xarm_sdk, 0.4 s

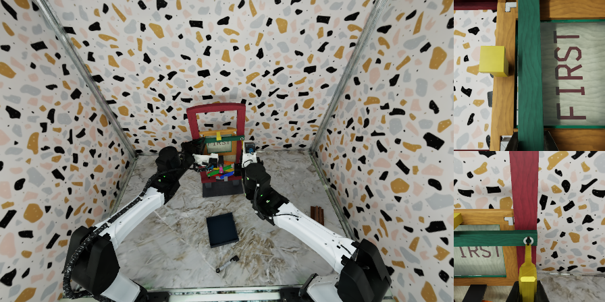R 424 -94 357, 100 8 -3, 8 -100 0, 12. L 485 70 361, 86 -51 1, 0 -1 -100, 19. Camera -43 -27 865, 68 0 -73, -2 -100 -2
right.set_servo_cartesian([424.3, -94.3, 356.7, -175.8, -88.4, 0.2])
right.set_gripper_position(111)
left.set_servo_cartesian([485.5, 70.2, 361.0, -89.6, -0.4, -120.6])
left.set_gripper_position(169)

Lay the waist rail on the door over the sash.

right.set_servo_cartesian([427.0, -94.3, 357.2, -178.7, -88.6, 3.2])
right.set_gripper_position(4)
left.set_servo_cartesian([485.5, 70.2, 361.1, -89.6, -0.4, -120.6])
left.set_gripper_position(42)
